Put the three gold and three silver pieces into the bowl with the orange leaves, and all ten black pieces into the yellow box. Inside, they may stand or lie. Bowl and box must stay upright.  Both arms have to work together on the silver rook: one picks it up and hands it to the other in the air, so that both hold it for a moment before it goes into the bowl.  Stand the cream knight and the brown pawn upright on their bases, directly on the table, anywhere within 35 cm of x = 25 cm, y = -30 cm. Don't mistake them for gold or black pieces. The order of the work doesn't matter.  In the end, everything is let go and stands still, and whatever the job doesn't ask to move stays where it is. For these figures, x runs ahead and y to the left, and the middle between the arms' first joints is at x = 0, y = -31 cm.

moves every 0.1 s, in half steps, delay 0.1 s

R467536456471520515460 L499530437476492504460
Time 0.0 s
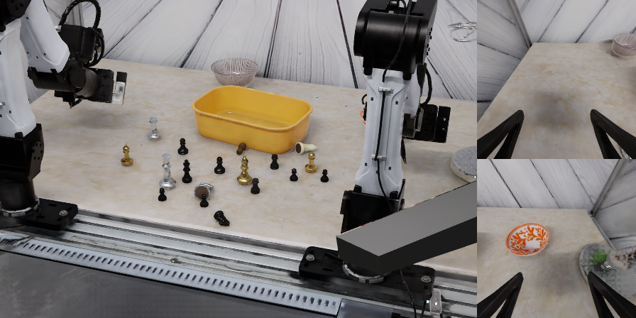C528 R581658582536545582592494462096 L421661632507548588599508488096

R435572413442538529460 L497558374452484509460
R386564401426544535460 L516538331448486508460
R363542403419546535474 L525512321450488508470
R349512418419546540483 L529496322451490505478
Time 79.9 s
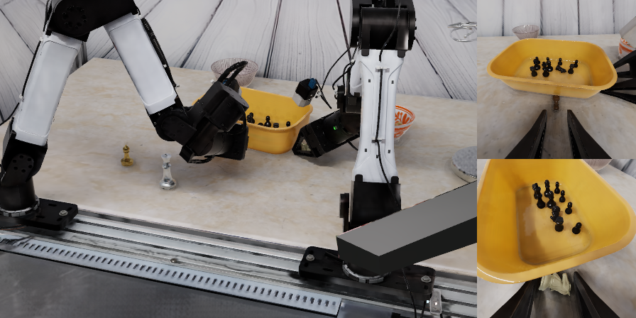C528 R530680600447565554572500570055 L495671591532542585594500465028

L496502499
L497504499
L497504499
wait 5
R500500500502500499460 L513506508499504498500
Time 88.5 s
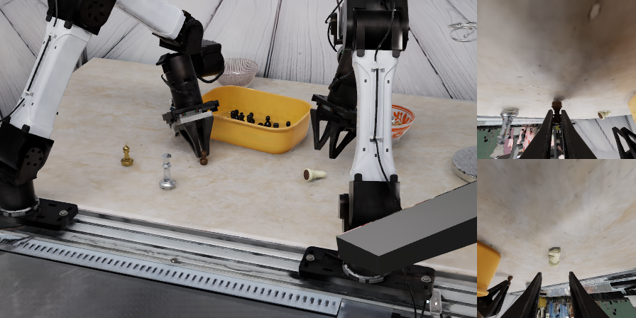C528 R538669573472594481554499416042 L478678585525587459589496546011

L493496464484500502490
L494494466484500502490
L493494469486502503490
L493496475489500504490
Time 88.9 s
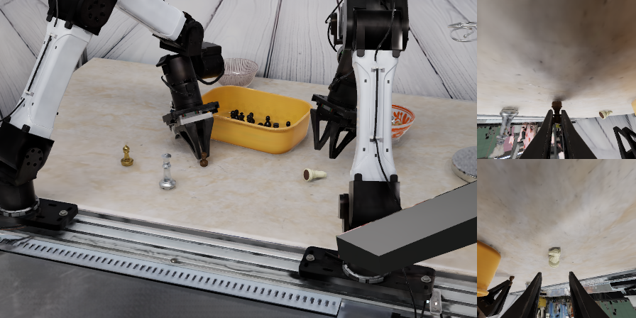C528 R538669573472594481554499416042 L479678583526586456589497546011

L491498482492500503490
L494500489
L495498498
L499496503
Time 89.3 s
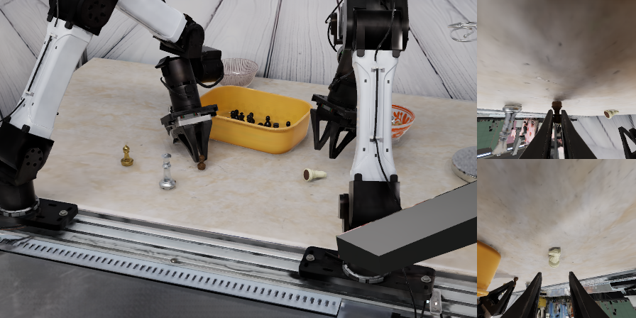C528 R538669573472594481554499416042 L478678580524584452589500546011

L501498504
L501498504
L501498504
L502498506
L501498504
L501498504
L501498504
L501498504
R493520505501504502500 L503498503502500499534
R486538507503508503500 L503498503502500499534
R485548501501508504500 L501498504502500499526
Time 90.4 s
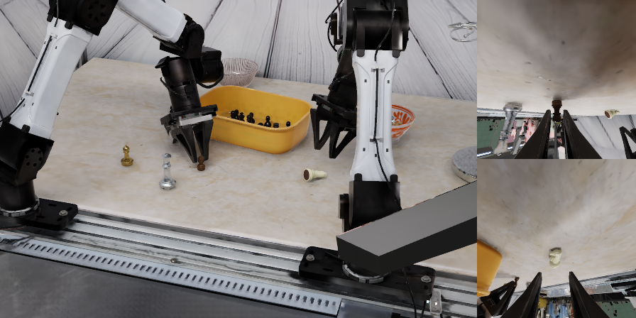C528 R538670574472594483553500415042 L477678580524584452589501546030

R485554488495508504500 L501498504
R487548488494506502500 L470474522506510506500
R492544490494504500500 L438450541510522511500
R491542486494502500500 L409432579522528515500
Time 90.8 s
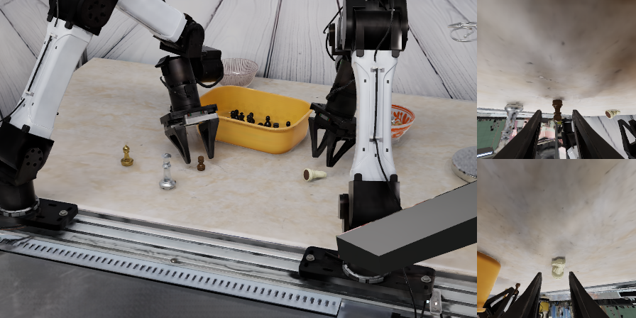C528 R537675575471595485551501414042 L476677581523585452590501544043

R492540484492500501500 L390430608531532516500
R493536479492500501500 L377434614536534519500
R495532481492500501500 L374436611539538520500
R497526480492500501500 L381442600535536519500
